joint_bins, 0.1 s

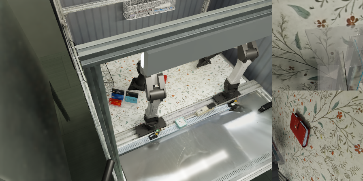R joints -10 92 54 -46 -54 9, 256 -206 116, 20 79 -58, -17 -56 -81, 0. L joints -13 84 57 -62 -19 115, 275 339 109, 8 33 -94, -79 59 14, 0. Camera -483 624 1173, 55 -24 -80, -40 -91 0

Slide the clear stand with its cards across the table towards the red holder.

128 128 128 128 128 128 0 128 128 128 128 128 128 0
